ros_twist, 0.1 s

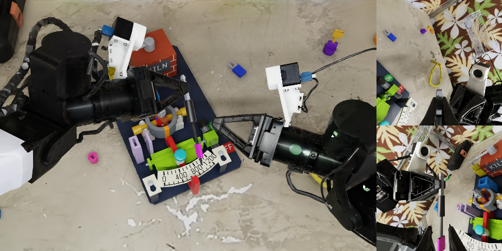R 273 -52 207, 42 90 -12, 48 -32 -82, 23. L 329 12 219, 35 -89 -30, -32 -41 85, 7. Camera 11 17 709, 46 -3 -89, -3 -100 2

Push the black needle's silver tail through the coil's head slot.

right_twist: {linear: {x: 0.006, y: 0.029, z: -0.019}, angular: {x: 0.08, y: 0.03, z: -0.01}}
right_gripper: {position: 0.042}
left_twist: {linear: {x: 0.000, y: 0.000, z: 0.000}, angular: {x: 0.00, y: 0.00, z: 0.00}}
left_gripper: {position: 0.000}
